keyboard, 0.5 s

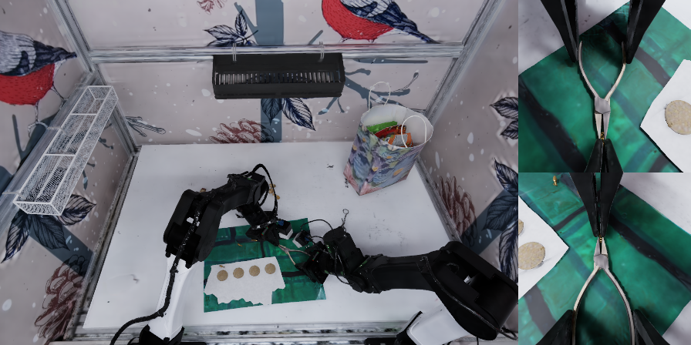R 127 870 375, -57 70 42, 59 0 81, 56. L 44 869 432, 54 75 -37, -56 0 -83, 4. Camera 886, -1 77 64, 100 1 0

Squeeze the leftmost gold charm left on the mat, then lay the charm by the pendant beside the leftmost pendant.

R> z6 L> s1 x4
